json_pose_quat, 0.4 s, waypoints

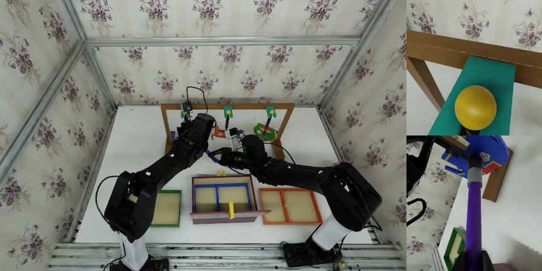R 352 13 160, 48 80 -36, 26 -53 -81, 15. L 476 104 221, 90 20 -39, 22 -98 -1, 12. Camera -109 95 891, 61 -6 -79, -10 -99 0
{"right": {"position": [0.352, 0.013, 0.160], "rotation": [0.487, -0.826, 0.012, -0.285], "gripper": 0.015}, "left": {"position": [0.476, 0.104, 0.221], "rotation": [0.065, -0.828, -0.088, -0.550], "gripper": 0.012}}

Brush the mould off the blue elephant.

{"right": {"position": [0.336, 0.001, 0.134], "rotation": [0.473, -0.839, 0.023, -0.268], "gripper": 0.000}, "left": {"position": [0.475, 0.103, 0.222], "rotation": [0.065, -0.827, -0.086, -0.552], "gripper": 0.000}}
